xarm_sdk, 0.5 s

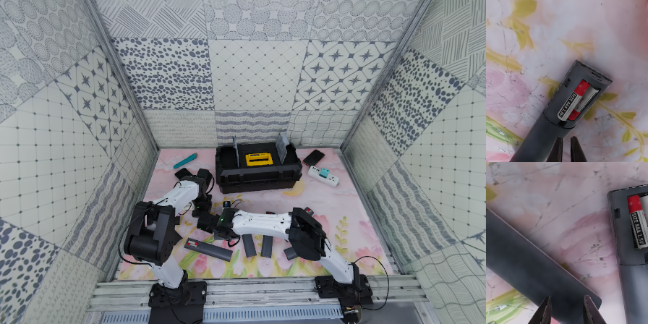R 219 125 36, 36 -1 -93, 1 -100 2, 24. L 291 224 57, 4 -6 -100, 99 -15 4, 6. Camera -112 91 877, 65 -4 -76, -4 -100 2
right.set_servo_cartesian([218.9, 125.0, 35.9, 179.0, -20.9, 0.6])
right.set_gripper_position(233)
left.set_servo_cartesian([291.4, 223.7, 57.4, 177.4, 3.3, 81.4])
left.set_gripper_position(57)

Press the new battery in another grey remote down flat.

right.set_servo_cartesian([221.2, 126.7, 46.9, 180.4, -21.7, -0.4])
right.set_gripper_position(239)
left.set_servo_cartesian([291.2, 225.4, 51.6, 177.9, 2.5, 81.1])
left.set_gripper_position(47)
